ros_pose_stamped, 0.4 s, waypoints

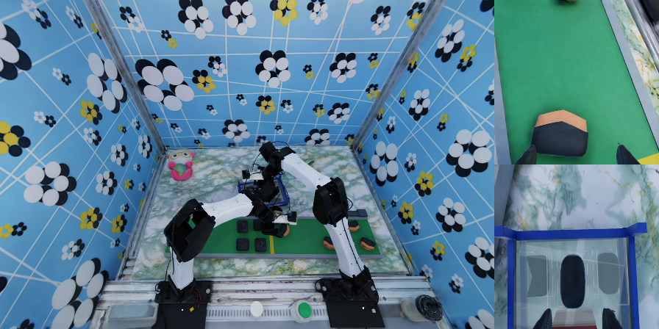R 405 20 97, -5 48 -88, 99 14 2, 39. L 207 -69 84, -22 -60 -77, -96 28 5, 63. Camera -112 64 893, 63 0 -77, -1 -100 -1
right_pose: {position: {x: 0.4053, y: 0.0201, z: 0.0974}, orientation: {x: -0.632, y: -0.734, z: -0.170, w: 0.179}}
right_gripper: {position: 0.0387}
left_pose: {position: {x: 0.2073, y: -0.0685, z: 0.0841}, orientation: {x: 0.573, y: -0.746, z: 0.182, w: 0.285}}
left_gripper: {position: 0.0630}

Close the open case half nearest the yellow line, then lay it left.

right_pose: {position: {x: 0.4022, y: 0.0318, z: 0.0948}, orientation: {x: -0.620, y: -0.742, z: -0.160, w: 0.199}}
right_gripper: {position: 0.0376}
left_pose: {position: {x: 0.2166, y: -0.0836, z: 0.0857}, orientation: {x: 0.527, y: -0.761, z: 0.209, w: 0.315}}
left_gripper: {position: 0.0628}
